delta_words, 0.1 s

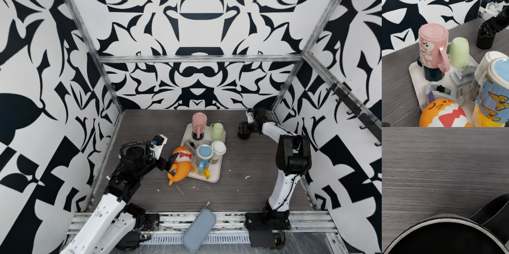R 364 810 643, -5 82 58, 100 -1 9, 93. L -94 618 371, 58 31 75, 79 1 -62, 93. Camera 885, 1 78 63, 100 -1 0

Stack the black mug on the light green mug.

R right 0 close 41 L open 1
